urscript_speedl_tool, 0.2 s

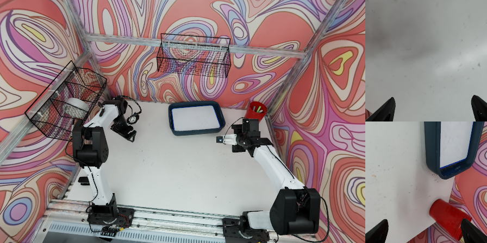R 287 716 480, -5 75 65, -5 -66 75, 90. L -299 796 524, 0 100 -1, 84 0 -54, 90. Camera 881, 2 78 63, 100 -3 0

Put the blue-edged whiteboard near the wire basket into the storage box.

speedl(in_tool([-0.060, -0.059, -0.021, -0.01, 0.00, 0.02]), a=5) # right
rq_move(20) # right
speedl(in_tool([0.000, 0.000, 0.000, 0.00, 0.00, 0.00]), a=5) # left
rq_move(20) # left
